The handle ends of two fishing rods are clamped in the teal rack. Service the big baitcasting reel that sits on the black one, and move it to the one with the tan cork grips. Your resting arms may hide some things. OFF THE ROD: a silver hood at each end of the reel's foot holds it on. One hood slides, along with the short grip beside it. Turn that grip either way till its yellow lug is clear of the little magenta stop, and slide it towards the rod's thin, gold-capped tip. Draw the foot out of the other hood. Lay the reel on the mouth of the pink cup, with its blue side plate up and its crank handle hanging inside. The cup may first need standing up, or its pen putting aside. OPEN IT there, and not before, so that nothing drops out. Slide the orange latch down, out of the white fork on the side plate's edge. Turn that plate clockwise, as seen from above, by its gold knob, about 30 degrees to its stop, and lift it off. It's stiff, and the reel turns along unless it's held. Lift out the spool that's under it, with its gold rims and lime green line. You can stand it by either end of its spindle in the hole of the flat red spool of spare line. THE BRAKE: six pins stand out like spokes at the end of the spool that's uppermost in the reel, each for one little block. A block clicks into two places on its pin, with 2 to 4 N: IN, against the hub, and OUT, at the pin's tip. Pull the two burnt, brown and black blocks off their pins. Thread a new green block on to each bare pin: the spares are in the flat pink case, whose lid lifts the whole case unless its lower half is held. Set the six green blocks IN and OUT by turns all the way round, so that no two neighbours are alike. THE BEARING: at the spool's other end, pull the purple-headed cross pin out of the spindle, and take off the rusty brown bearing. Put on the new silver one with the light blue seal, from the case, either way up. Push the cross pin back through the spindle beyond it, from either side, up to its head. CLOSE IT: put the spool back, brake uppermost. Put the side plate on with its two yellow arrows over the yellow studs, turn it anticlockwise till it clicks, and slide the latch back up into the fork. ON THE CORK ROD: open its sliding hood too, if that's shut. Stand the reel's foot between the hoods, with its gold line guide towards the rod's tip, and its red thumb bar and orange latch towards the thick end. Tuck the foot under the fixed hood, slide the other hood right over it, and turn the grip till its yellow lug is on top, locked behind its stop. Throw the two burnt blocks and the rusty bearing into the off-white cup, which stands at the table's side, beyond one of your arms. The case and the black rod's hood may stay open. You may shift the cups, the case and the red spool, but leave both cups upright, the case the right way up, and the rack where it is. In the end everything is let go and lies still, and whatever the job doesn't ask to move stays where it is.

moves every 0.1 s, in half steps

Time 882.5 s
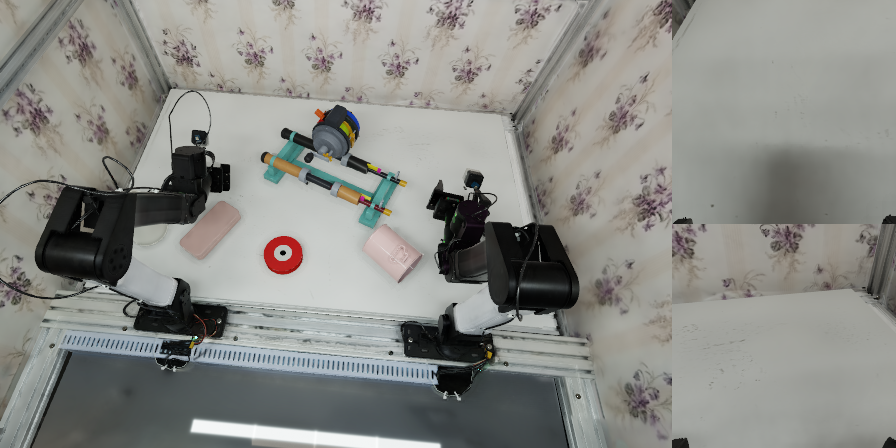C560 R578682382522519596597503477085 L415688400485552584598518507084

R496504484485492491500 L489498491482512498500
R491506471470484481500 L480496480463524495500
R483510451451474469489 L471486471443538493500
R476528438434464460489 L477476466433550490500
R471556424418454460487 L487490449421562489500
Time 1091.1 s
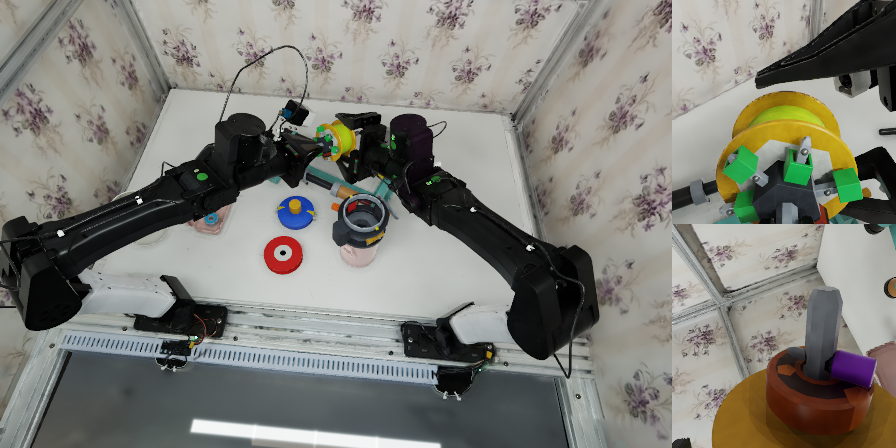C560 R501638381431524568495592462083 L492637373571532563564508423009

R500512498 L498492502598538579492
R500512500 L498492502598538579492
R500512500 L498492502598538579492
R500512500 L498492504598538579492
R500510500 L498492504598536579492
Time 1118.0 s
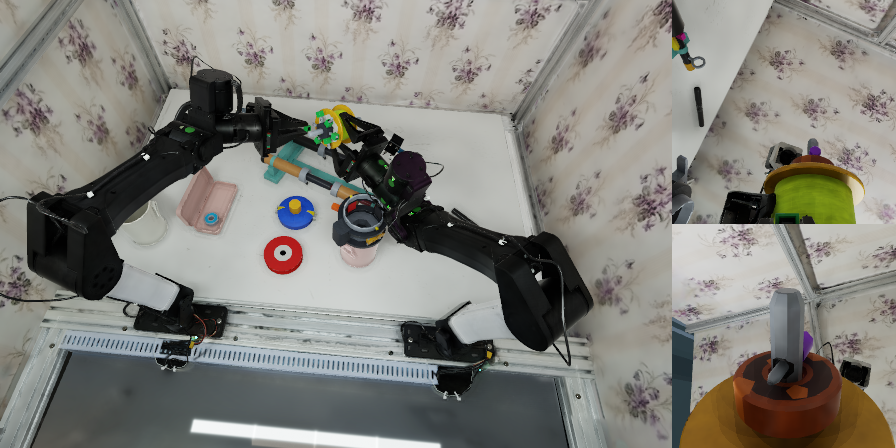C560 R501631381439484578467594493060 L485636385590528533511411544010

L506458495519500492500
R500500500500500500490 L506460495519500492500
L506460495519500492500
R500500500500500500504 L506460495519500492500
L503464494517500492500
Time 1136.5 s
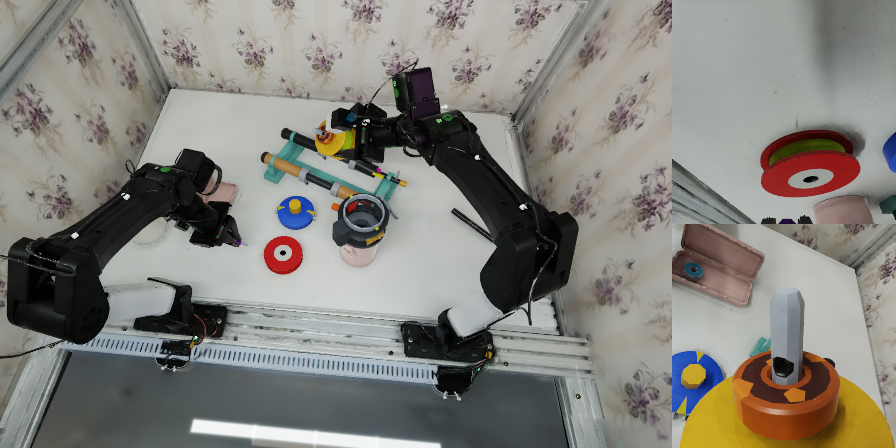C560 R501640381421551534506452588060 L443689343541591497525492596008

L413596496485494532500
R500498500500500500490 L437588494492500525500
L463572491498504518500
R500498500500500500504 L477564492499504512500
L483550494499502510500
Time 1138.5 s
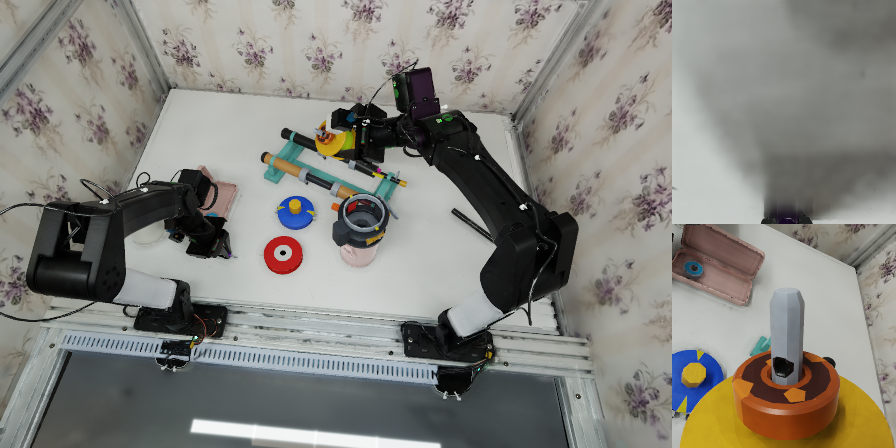C560 R501640381421551534506452588060 L434708344531595495524497597008

L493506489494498505500
R500498500511514507490 L493500489494498505500
R498500500521526514490 L493494489494500505500
R500500500530536519490 L493494489494500505514
R495476507538540524504 L493494489494500505513
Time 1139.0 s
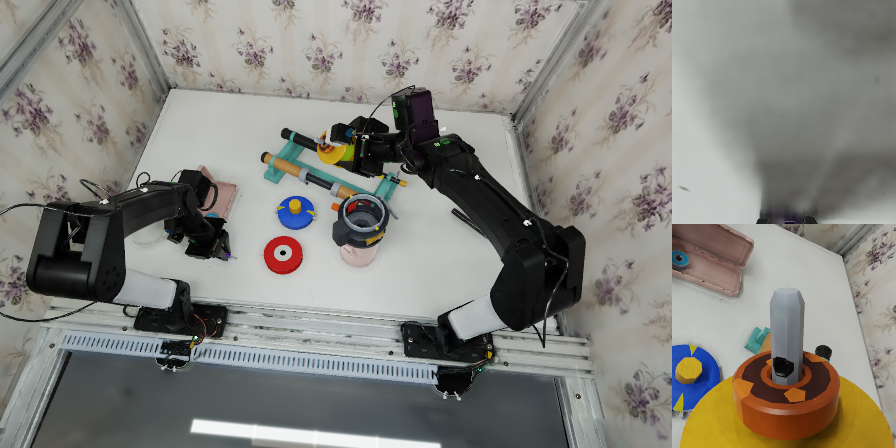C560 R502645378424548544516447584060 L433708343529595494524499597016

R496460518545542528500 L497492494496500500508
R498454524545544530490 L502492498
R502456524535534525490 L494464501
R502454522524524520504 L486436501
R506454520518516516500 L495394507
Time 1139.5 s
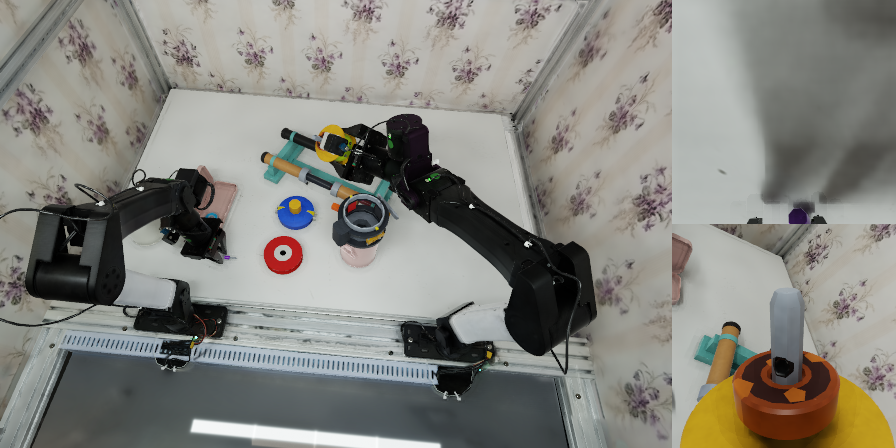C560 R501644380430532564534437569060 L431704342528596491523502597020

R503464510513510513500 L507364509506504495500
R500474502511506509490 L537356513511508489500
R500478500509504507490 L562360514512512483500
R500484498507502505504 L586372522518514474509
R500490498504502504500 L600374535521514468509
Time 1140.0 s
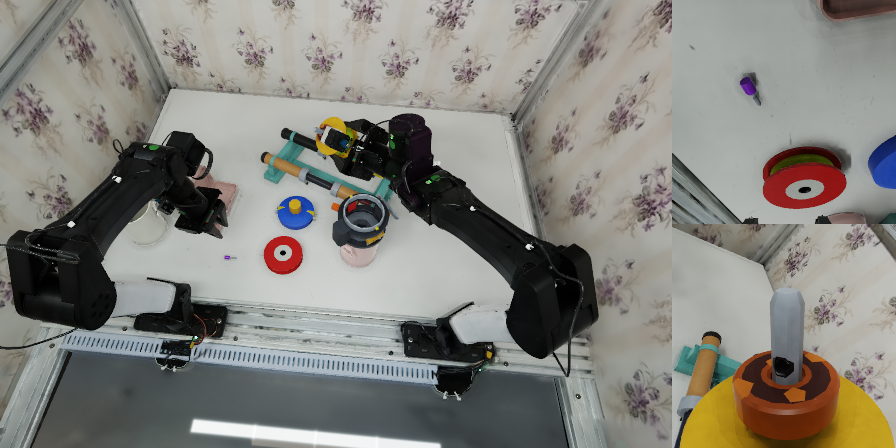C560 R501640381431526568539435565060 L438679348531595499531490595026

L607374544524514462509
L609370552526514459505
L612372556526516457507
L614372555524518458505
L614368557526522455508
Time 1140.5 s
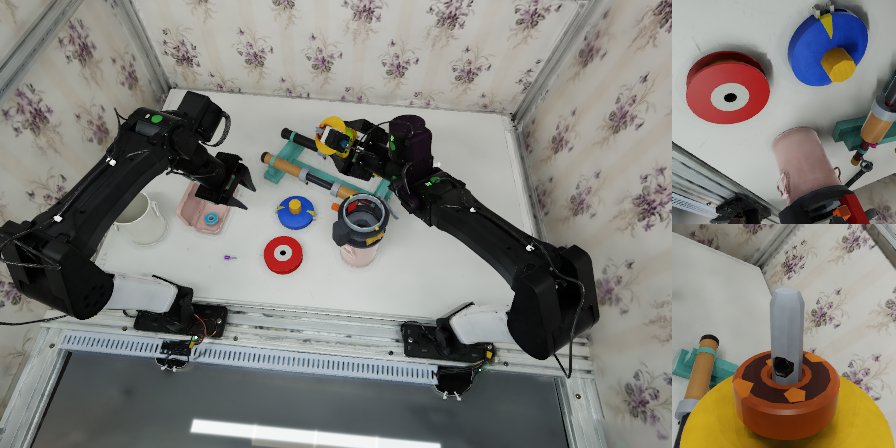C560 R501639381431525568540435565060 L457658357548587508538471588038

L616362559528524453505
R500502500498498500490 L616360561527526451507
L618358559527528449505
R500502500498500500504 L618358555527530449508
L615360551527532451505
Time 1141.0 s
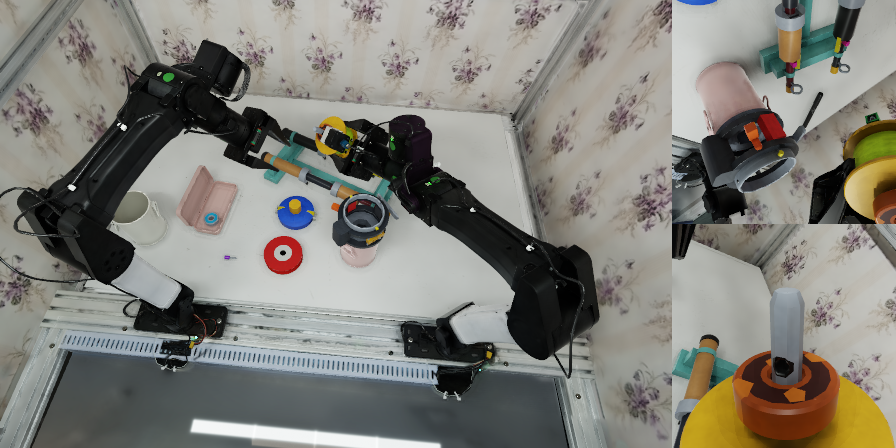C560 R501639381431525568540435565060 L476637368567574510542451577049

L605390544524528458500
R502502502500500500490 L594422539521524464500
L575464529515518472500
R500502502500500500504 L567482528514512477500
L548478522514508479500
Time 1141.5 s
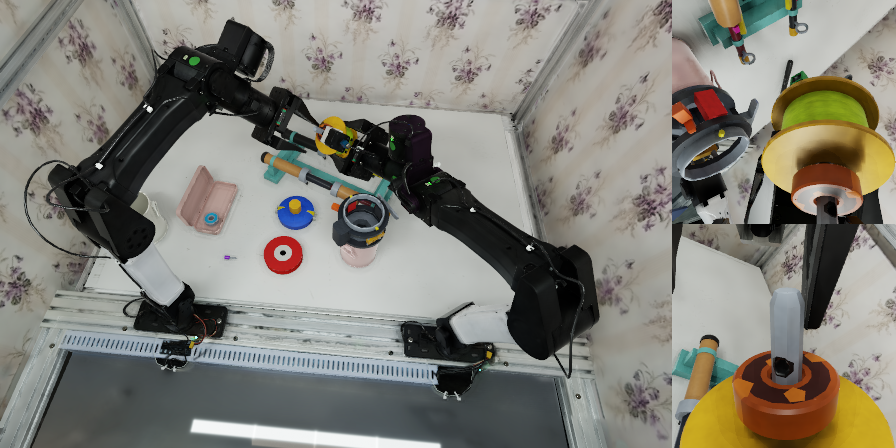C560 R501639381431525568540435565060 L489633374575566507543443570050

L536474515510508481500
R500502502500500500490 L527470513510506483500
L525468512508506483500
R500502500500500500504 L523468510508506483500
L523468508508506483500
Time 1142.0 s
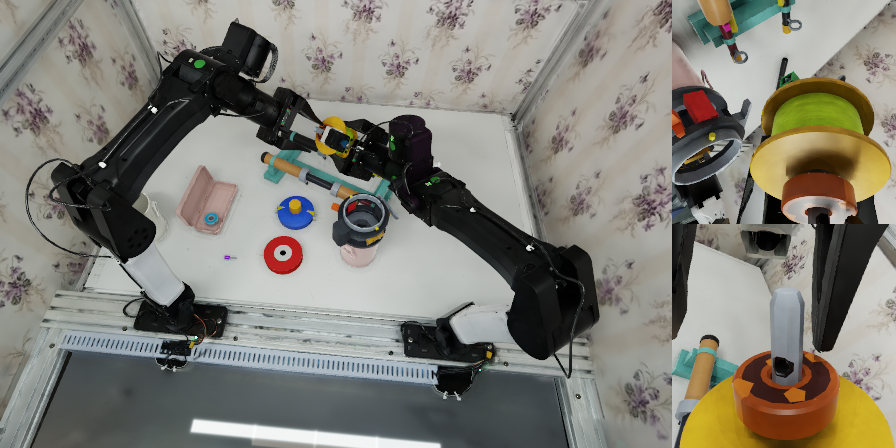C560 R501640381431525568540435565060 L490632375577564508542441569050

L519470508509506485500
R500500500500500500490 L515476507507504489500
L508484503505504493500
R500500500500500500504 L504488502
L502490500
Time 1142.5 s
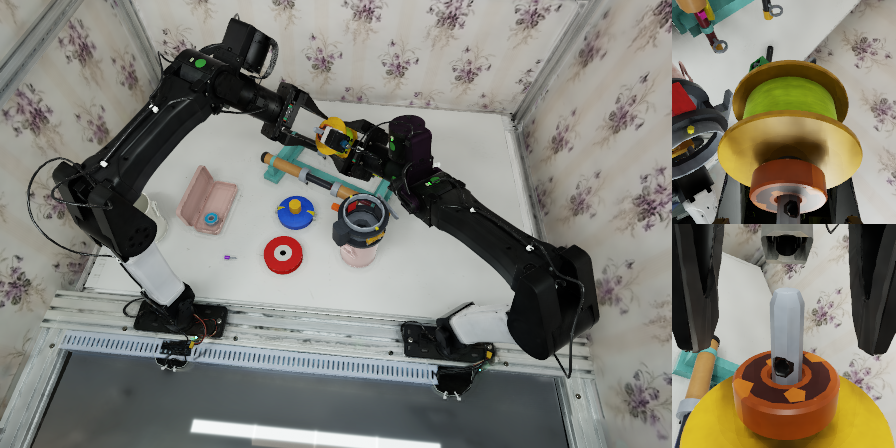C560 R501640381431526568540435565060 L493630376580559508540437567050

L500494500
R500500500500500500490
hold
R500500500500500500504 L498504500
L498504500
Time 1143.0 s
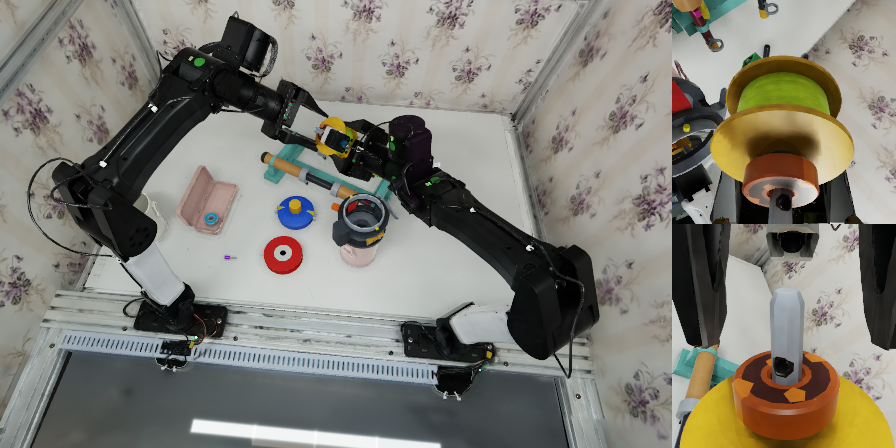C560 R501640381431526568540435565060 L493629376581559508540436566050

hold
R500500500500500500490
hold
R500500500500500500504
hold
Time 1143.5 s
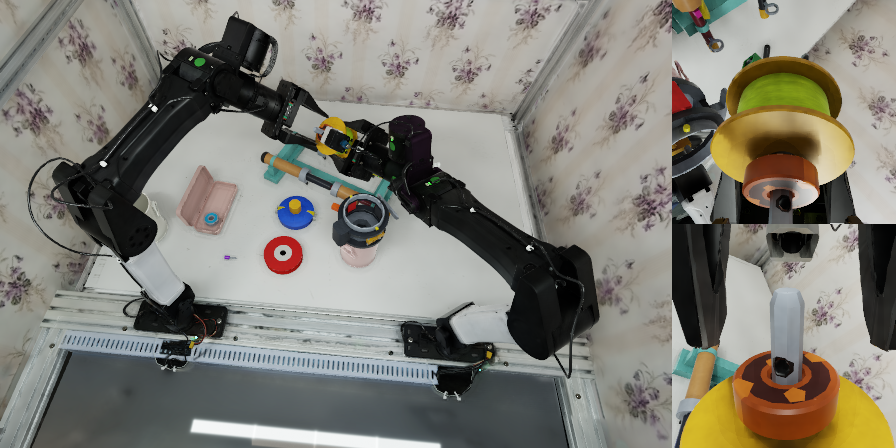C560 R501640381431526568540435565060 L493629376581559508540436566050

hold
R500500500500500500490 L504510502500498500500
L509518505
R500500500500500500504 L515526511502498496500
L517532512502496496500
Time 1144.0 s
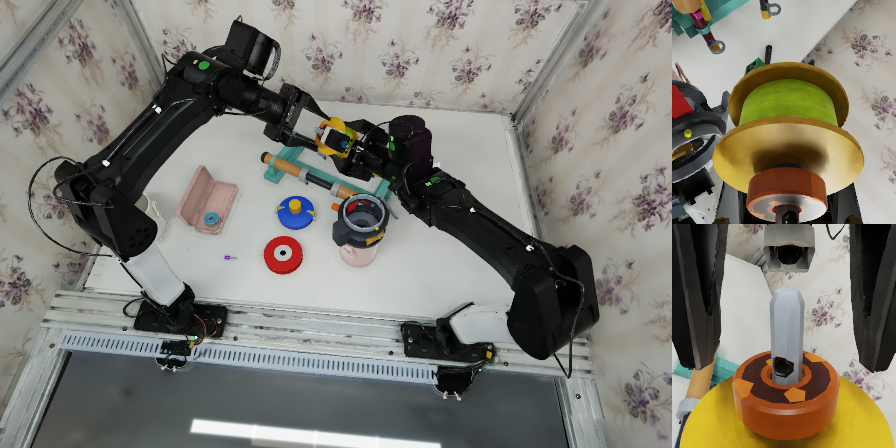C560 R501640381431526568540435565060 L494632376581559507540436566050

L513520513502496496500
R500500500500500500490 L507504509504496496500
L503494508504496496500
R500500500500500500504 L501498506
hold
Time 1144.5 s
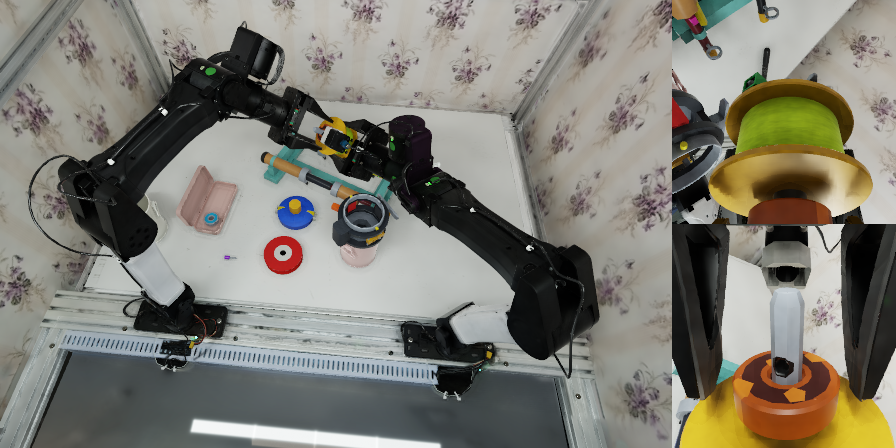C560 R501640381431526568540435565060 L495633377581558508540435565050

R500500500500500500490
hold
R500500500500500500504
L498494498502498500495
R500500500500500500490 L498494498502498500495
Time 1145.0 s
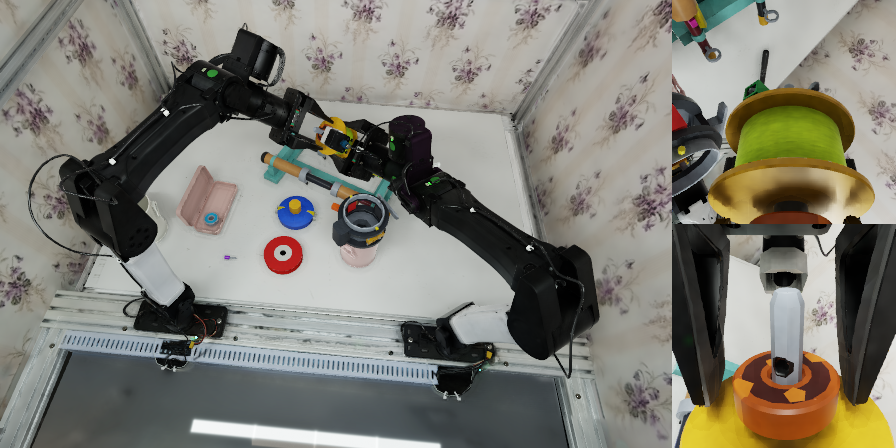C560 R501640381431526568540435565060 L495634378581557509538436566047

L498494496502500500495
R500500500500500500504 L498496496502500500495
L500498498500500500495
R500500500500500500490 L500500500500500500495
L500502500500500500495
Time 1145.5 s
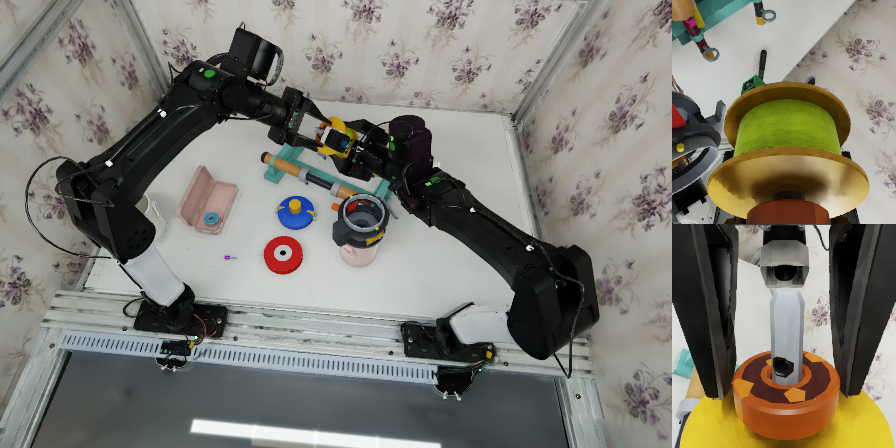C560 R501640381431526568540435565060 L495633378582557509538435566039

R500500500500500500504 L502502500500500500495
L500502500500500500495
R500500500500500500490 L500502500498500500495
L500502500500500500495
R500500500500500500504 L500502500500500500509
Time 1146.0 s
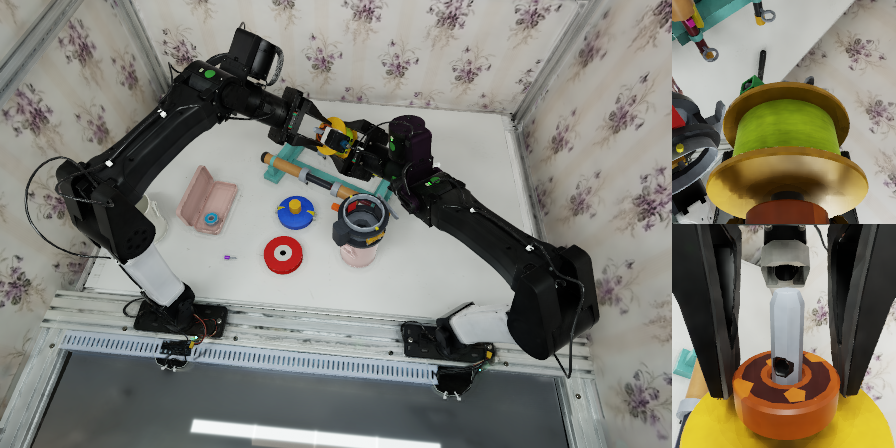C560 R501640381431526568540435565060 L495633378582557510538435566037

hold
R500498500500500500490
hold
R500498500500500500504 L494494499
L488488497
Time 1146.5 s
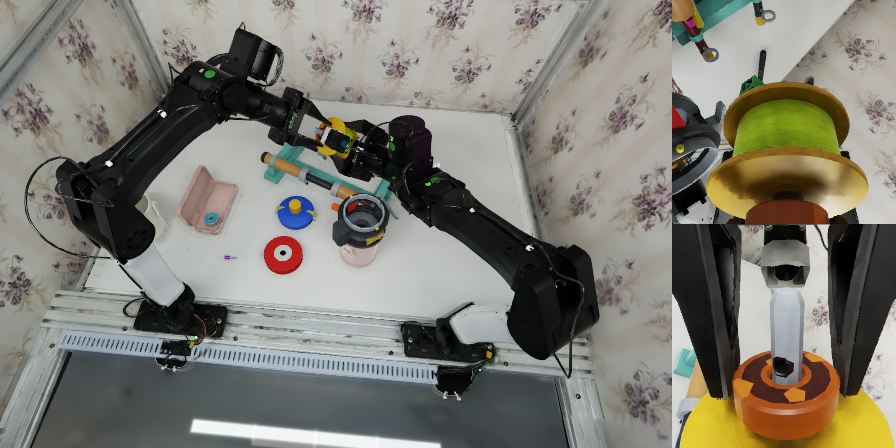C560 R501640381431526568540435565060 L495633378582557510538435566038

R500498500500500500490 L483482494
L481478488
R500498502500500500504 L476472484
L472468485
R502498502500502500490 L472466485
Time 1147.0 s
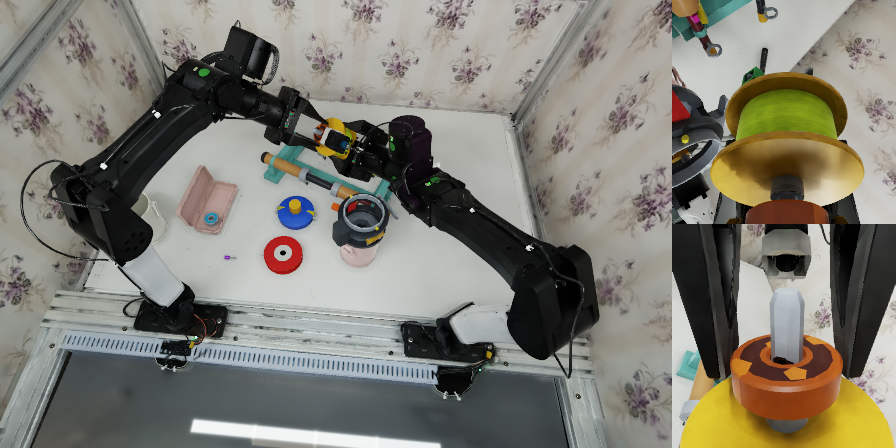C560 R501640380430526567539435566060 L493631376582557509538435566038

L472466485
R500498502500502500504 L473466487
L473468487
R502498502500500500490 L473468487
L472468485
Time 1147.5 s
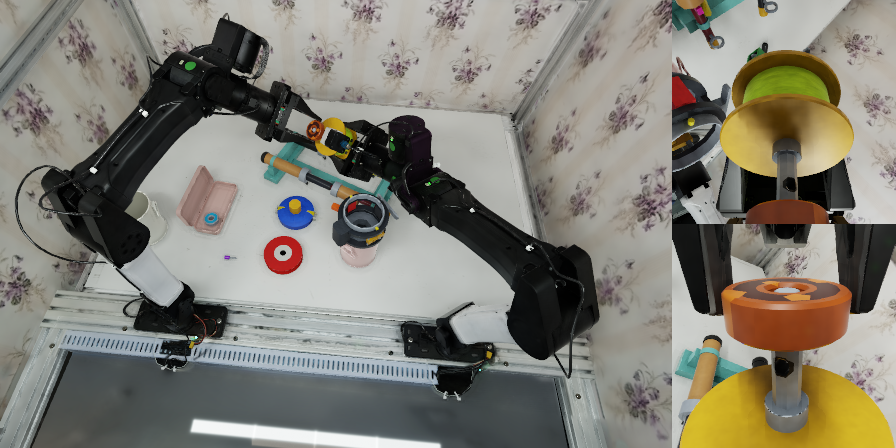C560 R501640381431526567539435565060 L490628375582557509538435567038

L479474488
R498498500500500500504 L483480492
L489484493
R498498500500500500490 L491486495
L492486497
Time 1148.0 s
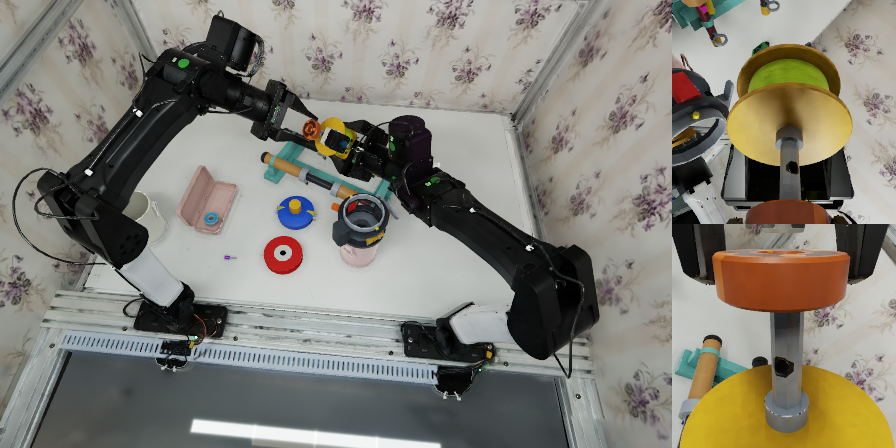C560 R501640381431526567539435565060 L488626374581557509538436567038

L492486497
R500500500500500500504 L494488497
L498490496
R500506500500500498490 L502494496
R500506500 L502494498
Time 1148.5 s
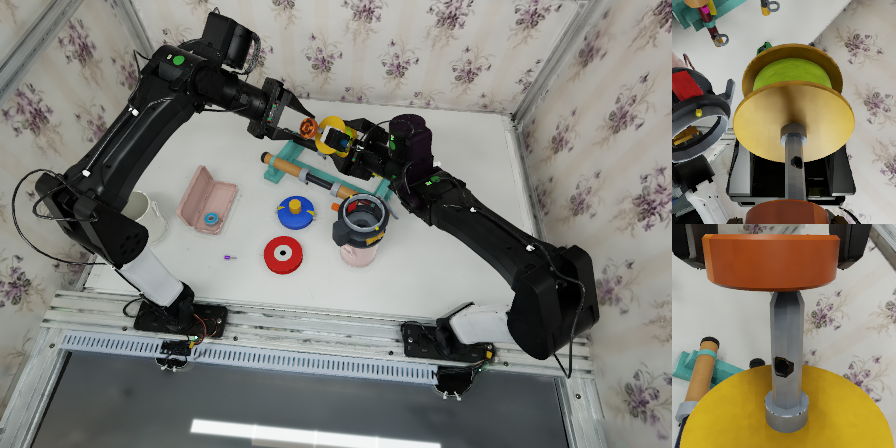C560 R501639381431525568540435565060 L487625374581558509538436566038

R500506500500500498504 L502496500
R500506500 L502496500
R500506500500500500490
R500506500
R500506500
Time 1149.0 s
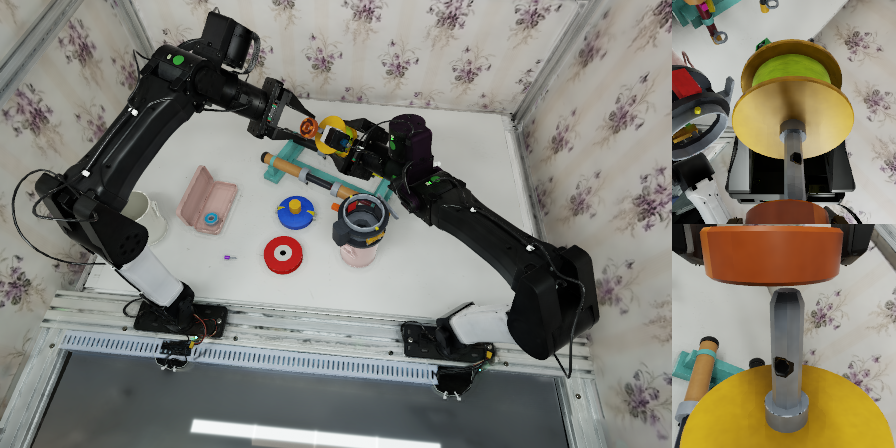C560 R501639381431525568540435565060 L487625373582557509538435566038

R500506500500500500504
R500506500 L485488493500498502500
R500506500500500500490 L469480487498496502500
R500504500 L436500486495488513500
L412528484490482523500
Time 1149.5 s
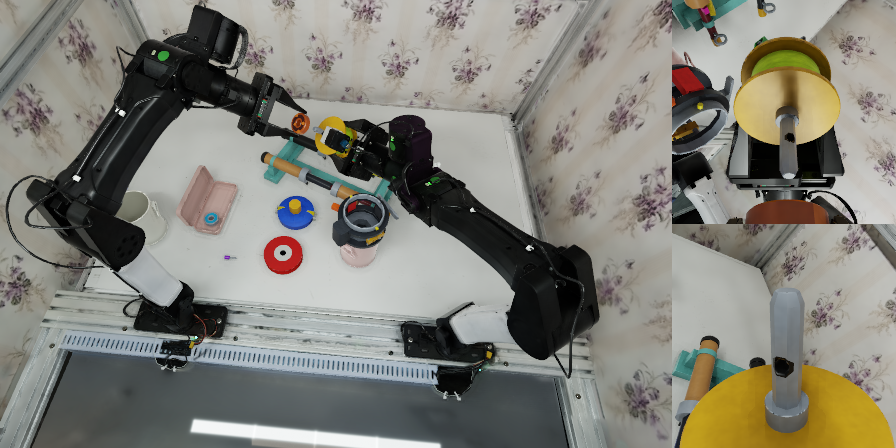C560 R501639381431525568540435565060 L482621373581558512536435567038

R500502500500500500504 L388560483483476536500
L370590484476470546500
R500502500498500498490 L356610484471468553500
L349614480469466555500
L347612476471468557500
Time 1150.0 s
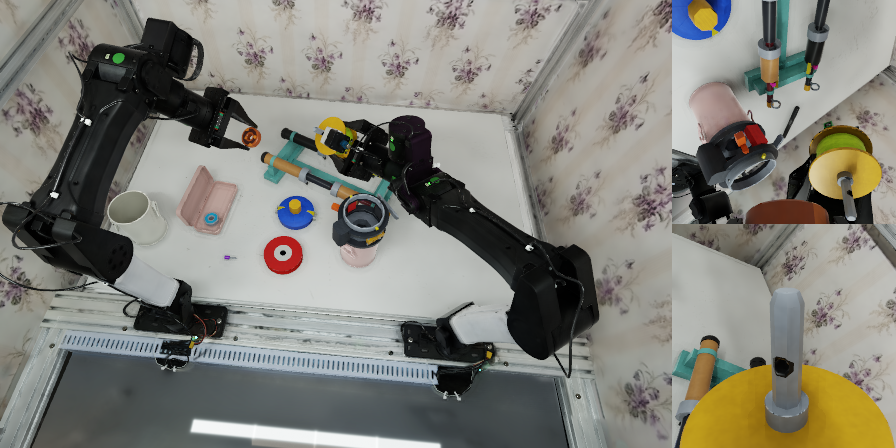C560 R501640381431525568540435565060 L456632371562575522534450580038

R500498500500500500504 L345608473471468557500
L345606471471468557500
R500498500500500500490 L343604471469468557500
L343604471469468557500
R500498500500500500504 L340600469469468557500
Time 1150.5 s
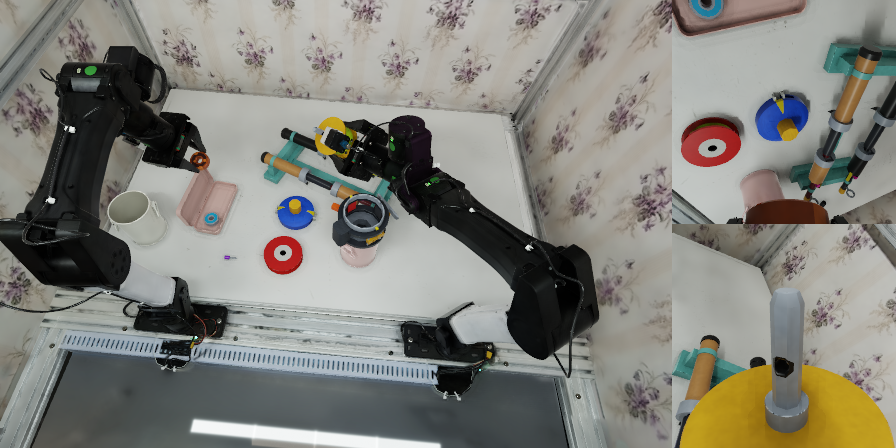C560 R501640381431525568540435565060 L427648369532592522525470592038

L340598467469468557500
R500498500500500500490 L340592469471470557500
L339590473473470557500
L337588475473470557500
R500496500500500500504 L349582478475472553500
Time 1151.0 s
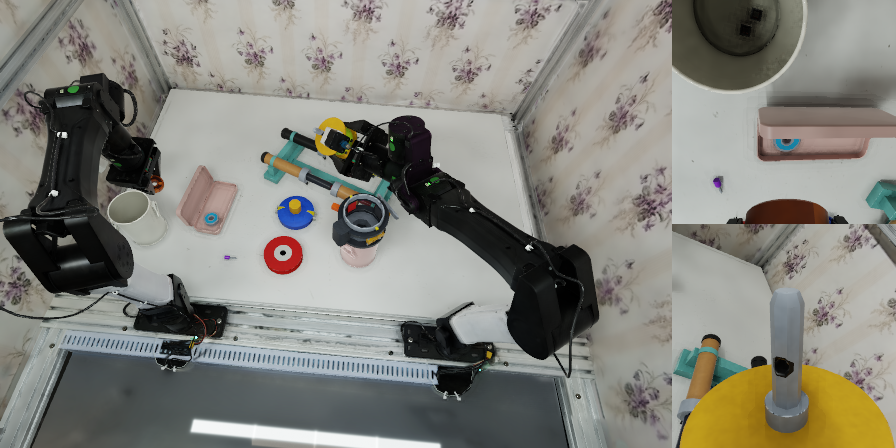C560 R501640381431526568540435565060 L399662364500599513509487599038

L362576481475474549500
R500496500500500500490 L386566483476480540500
L404558483477482536500
L436542482480490526500
R500500500500500500504 L460532482482494518500
